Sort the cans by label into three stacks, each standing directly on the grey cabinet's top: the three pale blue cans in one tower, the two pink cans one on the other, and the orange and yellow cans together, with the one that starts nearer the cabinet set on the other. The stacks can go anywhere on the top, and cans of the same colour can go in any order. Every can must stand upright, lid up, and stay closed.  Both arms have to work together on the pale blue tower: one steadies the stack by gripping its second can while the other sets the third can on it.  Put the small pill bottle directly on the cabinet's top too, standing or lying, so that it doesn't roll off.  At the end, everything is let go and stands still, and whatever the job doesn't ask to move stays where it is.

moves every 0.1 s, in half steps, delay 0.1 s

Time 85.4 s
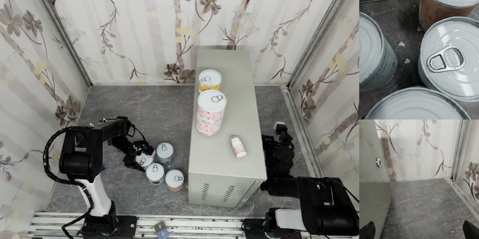C556 R588690368515508599599503485095 L459722344559577474465496407074

L500376490498470498490
L508358483497462497490
L522342476496456499490
L535334471496452501490
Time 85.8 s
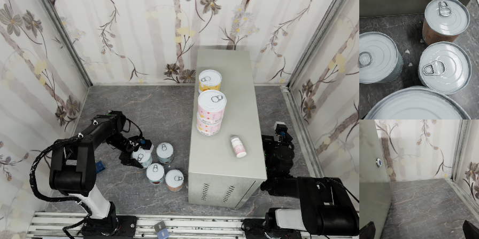C556 R588690368515508599599503485095 L458708343560578483476497403074

L549334463494452501490
L558340457494454499490
L557344455494452499490
L551348454496448501490
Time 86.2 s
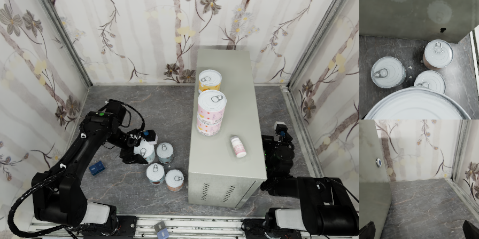C556 R588690368515508599599503485095 L465684337561579494495496400074

L547350455500446502490
L540352455503444503490
L536356459505444503490
L533360462507444504490
